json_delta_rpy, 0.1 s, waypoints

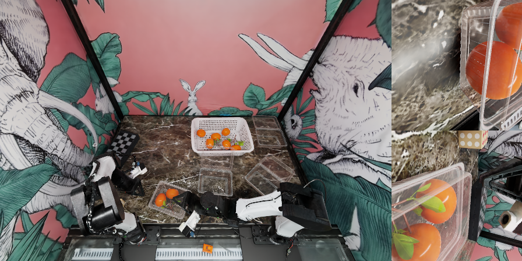R 106 119 116, 26 88 -40, 11 39 91, 80. L 154 303 96, -16 -51 -84, -24 -81 53, 16. Camera -122 61 882, 64 -1 -77, 0 -100 1

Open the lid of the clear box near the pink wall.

{"right": {"position": {"x": -4.3, "y": -11.7, "z": 28.3}, "rotation": {"roll": 3.7, "pitch": -0.9, "yaw": -0.1}}, "left": {"position": {"x": -0.1, "y": 0.5, "z": 0.1}, "rotation": {"roll": 0.2, "pitch": 0.1, "yaw": 0.0}}}
